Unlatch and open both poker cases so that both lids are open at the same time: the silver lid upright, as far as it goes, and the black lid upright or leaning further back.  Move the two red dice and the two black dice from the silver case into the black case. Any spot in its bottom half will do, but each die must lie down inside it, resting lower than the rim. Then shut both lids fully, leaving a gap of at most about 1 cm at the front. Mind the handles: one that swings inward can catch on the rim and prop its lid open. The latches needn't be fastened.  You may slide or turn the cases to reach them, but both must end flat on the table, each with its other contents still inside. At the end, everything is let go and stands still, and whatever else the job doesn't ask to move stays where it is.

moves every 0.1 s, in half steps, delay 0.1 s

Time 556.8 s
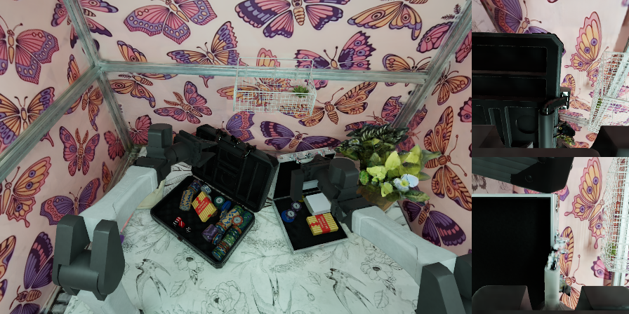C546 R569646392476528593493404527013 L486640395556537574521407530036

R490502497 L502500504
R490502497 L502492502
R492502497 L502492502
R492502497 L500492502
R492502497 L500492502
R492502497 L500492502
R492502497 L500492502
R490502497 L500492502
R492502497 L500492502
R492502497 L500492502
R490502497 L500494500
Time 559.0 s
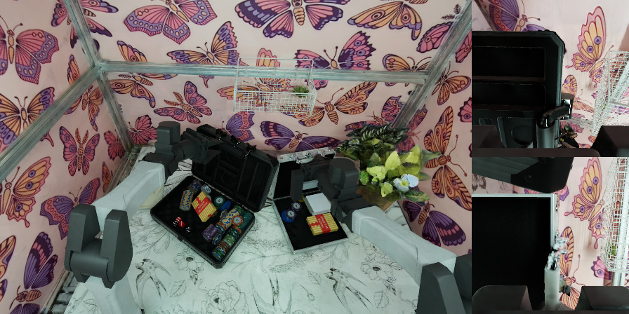C546 R569646392476528593493404527013 L490642400557536574522407529036

R492502497 L509514519
R492502497 L511514521
R492502497 L511516521
R490502497 L509516515
R492502497 L505514510
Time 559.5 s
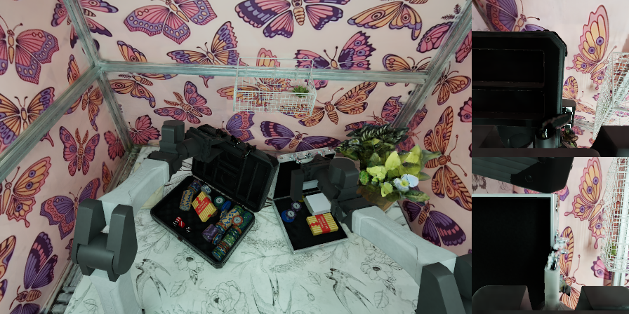C546 R569646392476528593493404527013 L492643403557536574522407529036

R492502497 L500510506
R492502497 L500508504
R490504497 L500508504
R492502497 L502508502
R492502497 L502506502
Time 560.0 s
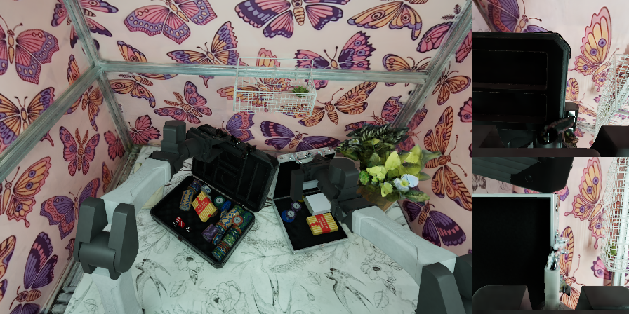C546 R569646392476528593493404527013 L492644404556537574522407530036

R492504497
R492502497
R492502497
R490502497
R492502497 L498498498500500500464
R492502497 L498500498500500500464
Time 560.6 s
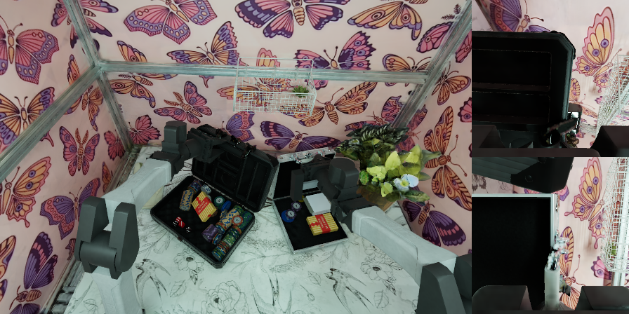C546 R569646392476528593493404527013 L493645404556537574521407531029

R492502497 L500498500500500500478
R492504497 L500498500500500500484
R490502497 L500498500500500500484
R490504497 L500498500500500500484
R492502497
R492502497
R490502497
R490502497
R490502497
R492504497
R492502497
R492502497
R496502498498500500490 L482490477498500500490
R502502500498504500490 L465482452496500502490
L445480426492500505490
L431478398490500507490
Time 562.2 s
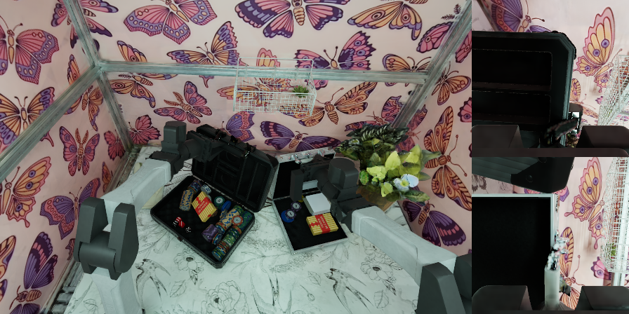C546 R568646391475528593493404527013 L491644402555538574522408531017

R524504468494508498490 L422486387488502507490
R546504439492512497490 L422496385488502507490
R560512402486514497490 L424510389488504507490
R564520383482514495490 L426520391488504507490
R562534382482514495490 L427532395487504509490
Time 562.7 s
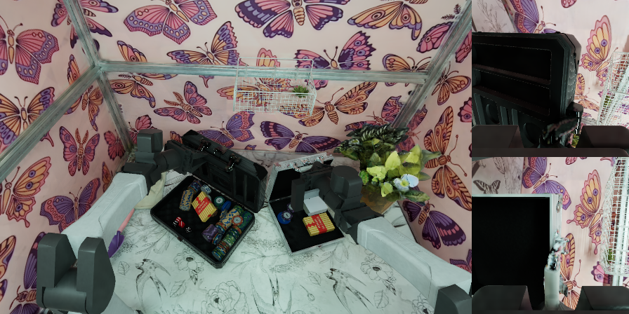C546 R567646381472531591491405530012 L478641384553544572525410536017

R560544386482514495490 L427540395487502509490
R559558390482514495490 L429552399487502509490
R555568394480514493490 L431562400487500509490
R553580400480514493490 L434572406487500509490
R550590406480514493490 L438580410487500509490
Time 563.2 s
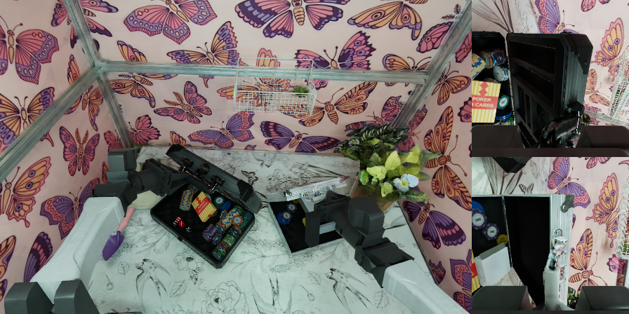C546 R573654358473540588489408538012 L465646366552549569529413540017

R546600415480514493490 L440590416485502509490
R545608421480514493490 L444598420485502509490
R542608435480514493490 L449606427485500509490
R541606447482514495490 L453612431485498509490
R536586464486514495490 L460610441485498509490
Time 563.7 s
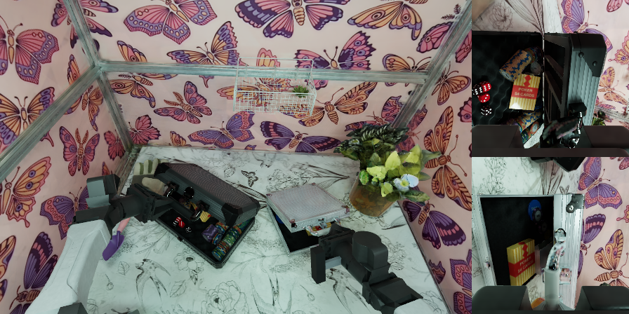C546 R577674342475551582486414549012 L455658352552554566532416544017

R532566476492514497490 L466608448485498509490
R527540490500514500490 L475600458486500507490
R526526500506514500490 L481592463488500505490
R524518506508514499490 L486580473490500503490
R525516508506514500490 L491568479494498502490
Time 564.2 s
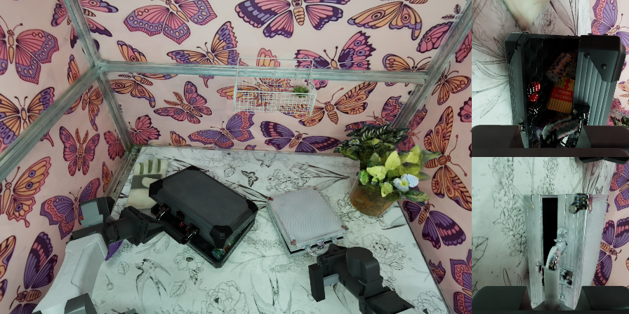C546 R579690335476560576483420558012 L448676343547563562537422551017

R525512508506514500490 L497554486
R525510510508514499490 L501542490500500496490
R525510510508514499490 L504534494502500494490
R525512510506514500490 L506530496503502492490
R525504508506516500490 L508524495505502492490
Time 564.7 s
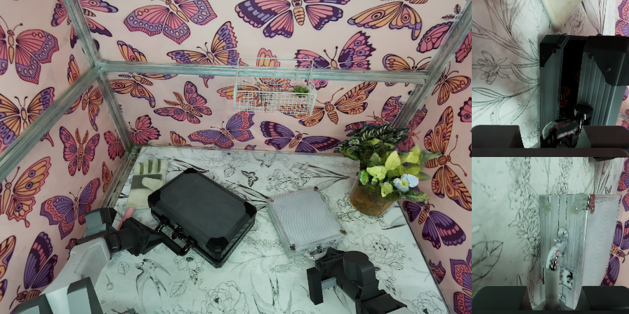C546 R579695335476561575483421558012 L445688340543569559541427555017

R526502504504516500490 L510520497507502489490
R528502502502516498490 L512516497507502489490
R528502500502516498490 L512516497509502489490
R528502500500516498490 L512514497509502489490
R528502500500516498490 L512514497509502489490
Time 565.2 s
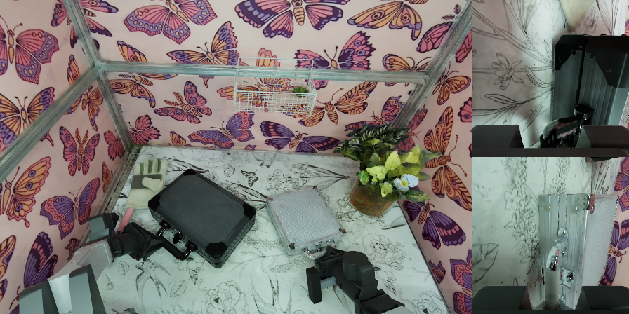C546 R579696335475559577483420557012 L445694340543569558541428556017

R526502500500514498490 L512506497507502489490
R522502501500512498490 L512504497505502490490
R520502501500512498490 L512504495503500492490
R520502501500512498490 L510504495503500492490
R520502499500510498490 L510504495503500492490
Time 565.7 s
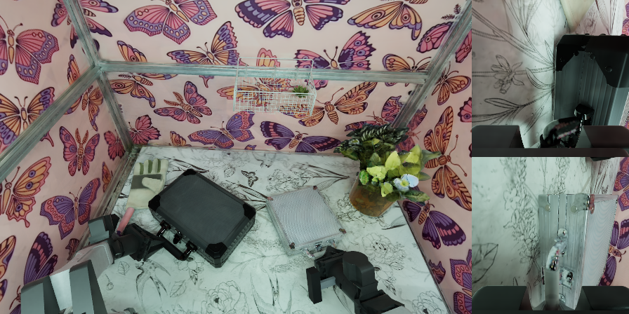C546 R579696336476559577483419557012 L445695340544567560540426554017

R518502499500510498490 L510502495502500494490
R514502499500508498490 L510502493502500494490
R510502497 L510502493502500494490
R504502498 L510502493502500494490
L510502493502500494490
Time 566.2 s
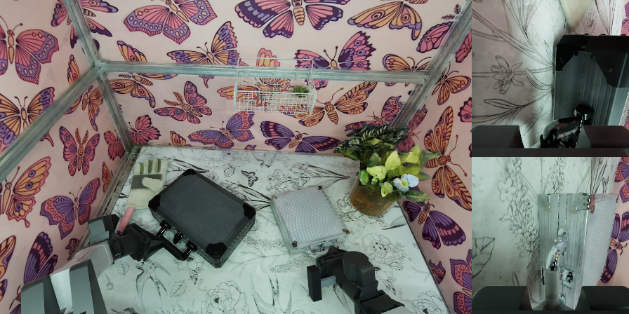C546 R581696336480559578486419557012 L445695340544567560540426554017

L510502493502500494490
L508502493502500494490
L508502493502500494490
R498502498498498500524 L508502493502500494520
R500502498498498500524 L508502493500500494520
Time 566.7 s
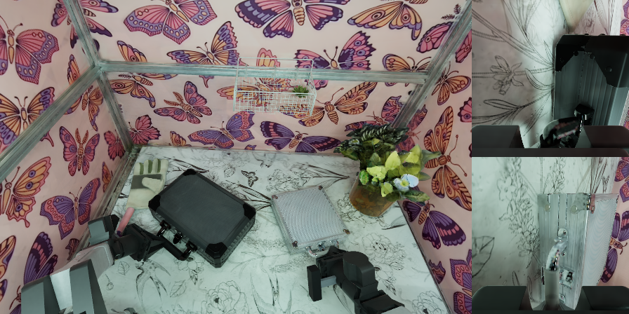C546 R581696336480559578486419557013 L445695340545566561539425553017

R498502498498498500523 L508500493498500494519
R488498501500492502500 L505502492
R482494503502490502500 L502504494
R482494503502490504500 L502506494
R484496503502492502500 L500504494
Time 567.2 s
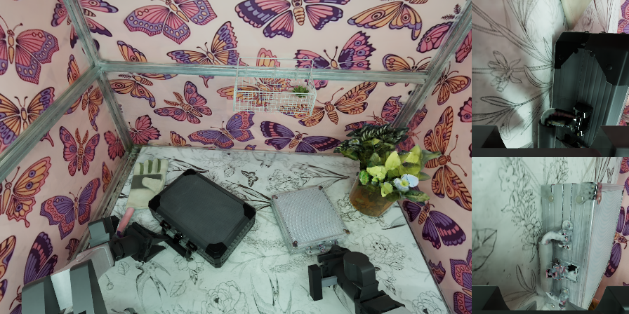C546 R584696335484560578487420559036 L446695340546564561536423553035

R488496503502492502500 L500504494
R490496503 L500504496
R494496504 L500504496
R496496502
R503486488 L491490485
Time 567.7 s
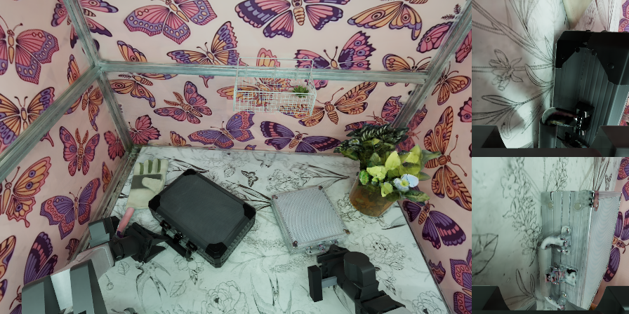C546 R582696335481560578486420558036 L446695340547564561537424553035

R508474471 L482476473
R511458459 L476452468
R515462451492502497500 L476434472
R513468457484502495500 L485424481
R510462465482502495500 L493424484
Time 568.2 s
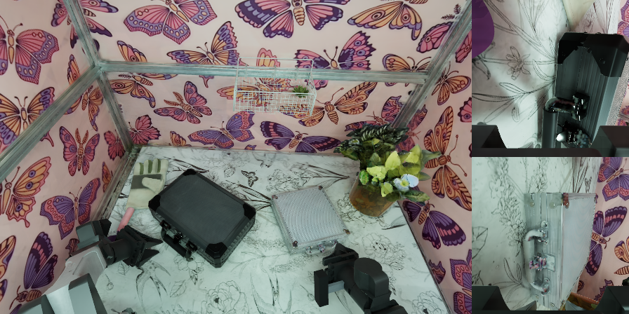C546 R583686331479552582488415551036 L442690335545565561537424554035

R508478475484502495500 L503448488
R507496482486502497500 L505470490
R507510485488502497500 L504484494
R505506490492502499500 L500488500
R504498496 L496486506
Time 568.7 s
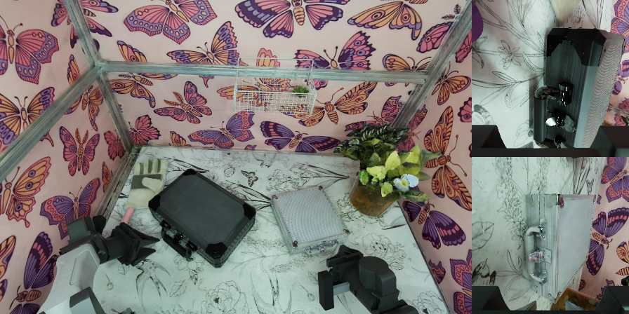C546 R583683328479557579486418556036 L442683332547566559537425555035

R504494498 L495484508506500502500
R504492500 L495486508506500502500
R502490502 L495488508
R500492502 L496494504
R500494502 L498496502
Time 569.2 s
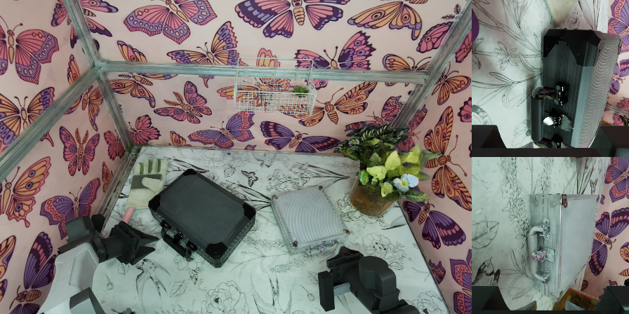C546 R583683328479559578486419557036 L442682333547565560537424553035

hold
hold
hold
hold
hold
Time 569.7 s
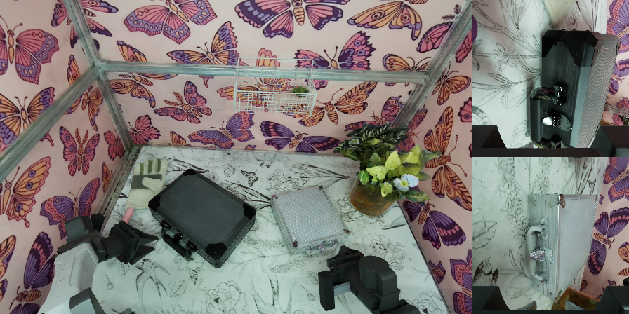C546 R583682328479559578486419557036 L442681333547565560537424553035

hold
hold
hold
hold
hold
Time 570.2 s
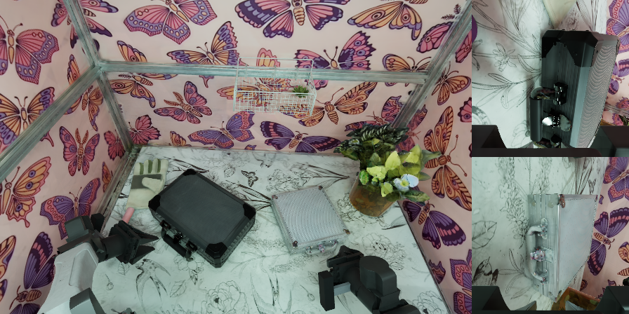C546 R583682328479559578486419557036 L442681333547565560537424553035

hold
hold
hold
hold
hold
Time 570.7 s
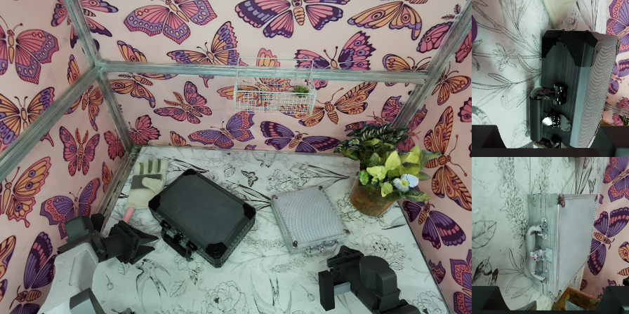C546 R583682328480559578486419557036 L442681333547565560537424553035

done
